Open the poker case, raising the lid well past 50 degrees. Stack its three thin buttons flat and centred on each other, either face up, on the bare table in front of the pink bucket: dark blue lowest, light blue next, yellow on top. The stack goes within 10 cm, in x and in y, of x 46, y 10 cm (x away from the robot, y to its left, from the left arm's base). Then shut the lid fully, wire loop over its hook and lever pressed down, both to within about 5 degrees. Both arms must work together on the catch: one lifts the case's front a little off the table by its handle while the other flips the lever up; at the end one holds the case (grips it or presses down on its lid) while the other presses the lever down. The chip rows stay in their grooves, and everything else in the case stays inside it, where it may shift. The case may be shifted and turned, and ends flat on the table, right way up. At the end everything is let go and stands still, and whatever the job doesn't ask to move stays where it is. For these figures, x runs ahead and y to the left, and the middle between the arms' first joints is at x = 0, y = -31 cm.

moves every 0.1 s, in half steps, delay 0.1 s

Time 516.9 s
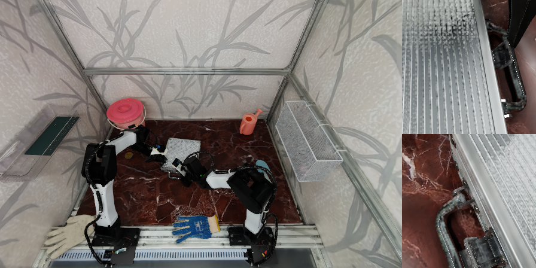C550 R468715354435567535549501587000 L449708372573567484476503403015

R509504495 L484544467486504511500
R509504495 L485544469486504511500
R509504495 L485544469486504511500
R509504495 L485544469486504511500
R509504495 L485544469486504511500
R509504495 L485544469486504511500
R509504495 L485544469486504511500
R509504495 L485544469486504511500
R511510494497500497500 L484544467486504511500
R511516491496500495500 L485544466486504511500
R511520491495500494500 L486544467486504511500
R511520491495500494500 L485544469486504511500
R511520491495500494500 L485544469486504511500
R511520491495500494500 L485544469486504511500
R511520491495500494500 L484544467486504511500
R511520491495500494500 L485544469486504511500
R511520491495500494500 L485544469486504511500
R511520491495500494500 L485544469486504511500
R511520491495500494500 L485544469486504511500
R511520491495500494500 L485544469486504511500
R511520491495500494500 L485544469486504511500
R511520491495500494500 L484544467486504511500
R511520491495500494500 L484544467486504511500
R514524489494500492500 L485544469486504511500
R517528483491500489500 L486544467486504511500
R519532482490500488500 L486544467486504511500
R522538480489500486500 L484544467486504511500
R524540478489500486500 L485544469486504511500
R524540478489500486500 L485544469486504511500
R524538478489500486500 L485544469486504511500
R524538478489500486500 L485544469486504511500
R524538478489500486500 L484544467486504511500
R524540478489500486500 L484544467486504511500
R524538478489500486500 L485544469486504511500
R524538478489500486500 L485544469486504511500
R524538478489500486500 L485544469486504511500
R524538478489500486500 L485544469486504511500
R524540478489500486500 L485544469486504511500
R521532485490500488500 L484544467486504511500
R518526490492500491500 L486544467486504511500
R516518497494500492500 L485544469486504511500
R514512504495500494500 L485544469486504511500
R510506510497500497500 L485544469486504511500
R506500511499500498500 L485544469486504511500
R504496515 L485544469486504511500
R504492517 L485544466486504511500
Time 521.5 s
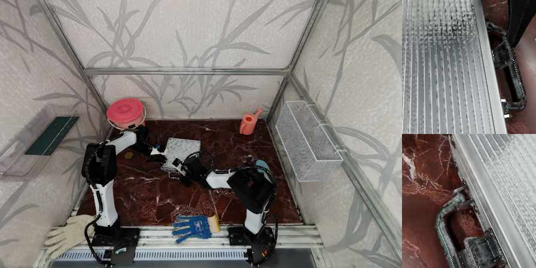C550 R468715354435567535548502587000 L449708372573567484476503403015

R504490520 L485544469486504511500
R505492519 L484544467486504511500
R523530494490498488500 L484544467486504511500
R537558475484498480500 L485544469486504511500
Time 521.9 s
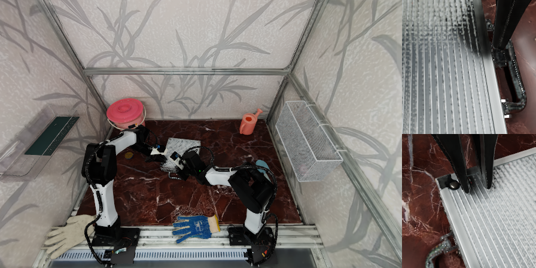C550 R463706361430558541550499587000 L449708372573567484476503403015

R537564470481498480500 L485544469486504511500
R537564470481498480500 L486544467486504511500
R537564470480498478500 L485544466486504511500
R537566470480498478500 L485544466486504511500
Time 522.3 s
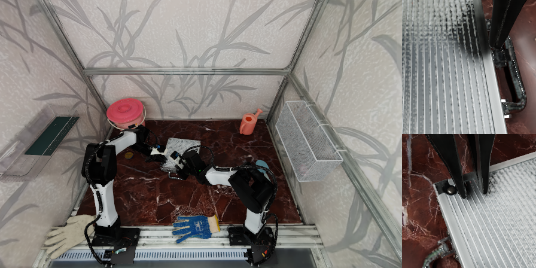C550 R463705362429557542550498587000 L449708372573567484476503403015

R536566468480498478500 L484544467486504511500
R534560469481498480500 L484544467486504511500
R527550473483498483500 L484544467486504511500
R524544475485498484500 L485544469486504511500
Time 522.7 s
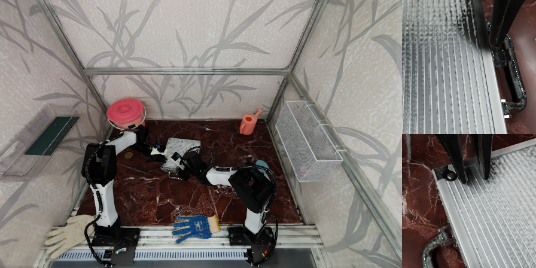C550 R465708361431560540549499587000 L449708372573567484476503403015

R522544477485500484500 L485544469486504511500
R522542477486500486500 L484544467486504511500
R520538481487500487500 L484544467486504511500
R502506499 L485544469486504511500
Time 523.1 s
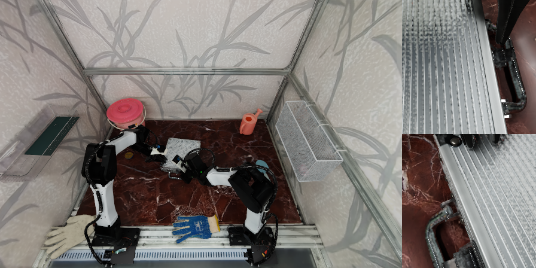C550 R468714357435568535548502588000 L449708372573567484476503403015

R487482513505500503500 L486544467486504511500
R486478514508500506500 L484544467486504511500
R486478514508500506500 L484544467486504511500
R486480514508500506500 L485544469486504511500
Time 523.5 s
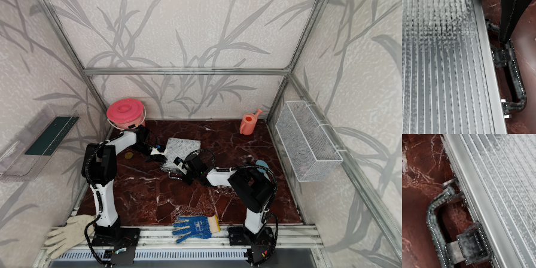C550 R470716356437570533548502587000 L449708372573567484476503403015

R487482513507500505500 L485544466486504511500
R490486510504500505500 L485544469486504511500
R495492507 L484544467486504511500
L485544469486504511500
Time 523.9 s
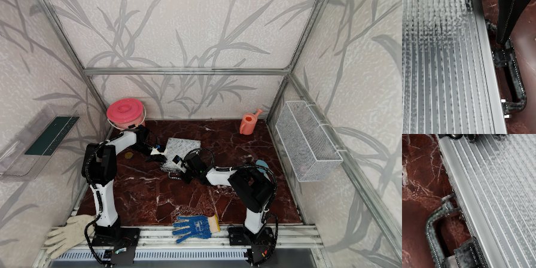C550 R468713357435568535548501588000 L449708372573567484476503403015

L485544466486504511500
L485544469486504511500
L485544466486504511500
L484544467486504511500
R503496503501518502500 L485544469486504511500
R502492506503534503500 L484544467486504511500
R506490511504550505500 L484544467486504511500
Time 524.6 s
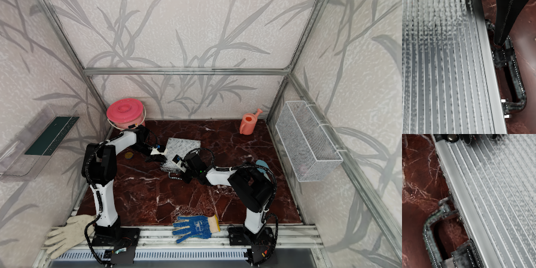C550 R468713358436567537551501586000 L449708372573567484476503403015

R509492505504556505500 L484544467486504511500
R517494502504558505500 L484544467486504511500
R520494499503556503500 L485544469486504511500
R519490498504554505500 L486544467486504511500
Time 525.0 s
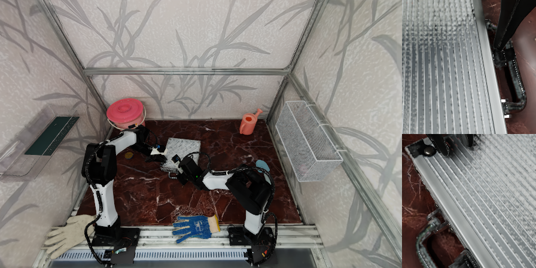C550 R466712359443566549566500575000 L449708372573567484476503403015

R516488495504550505500 L484544467486504511500
R509488495504542505500 L484544467486504511500
R502488496505536506500 L484544467486504511500
R494496499504522505500 L484544467486504511500
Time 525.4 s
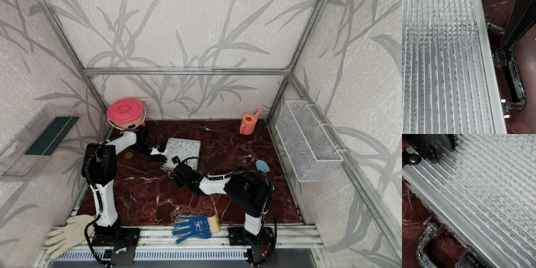C550 R466711357454564562580500559000 L449708372573567484476503403015

R488506502504510505500 L485544469486504511500
R494520502503506503500 L485544466486504511500
R496526501 L485544469486504511500
R498528501 L485544469486504511500
